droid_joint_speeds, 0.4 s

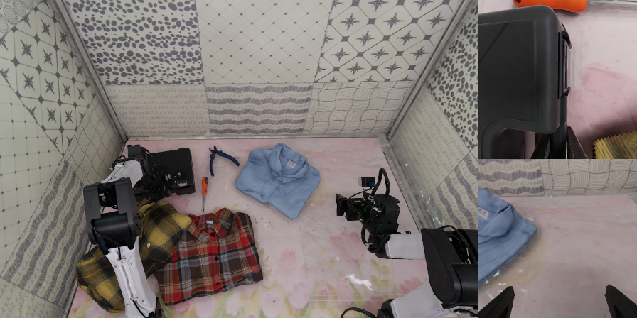R joints -1 90 23 42 -7 1, 386 -298 84, 90 9 -43, 6 -100 -6, 94. L joints 12 122 88 -42 20 91, 448 342 33, 27 -30 -91, -96 -18 -22, 17. Camera -112 77 893, 64 0 -77, -1 -100 -1

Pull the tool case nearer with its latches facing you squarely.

[0.00, 0.00, 0.00, 0.00, 0.00, 0.00, 0.00, 0.06, -0.02, -0.02, -0.08, 0.03, 0.25, 0.85]
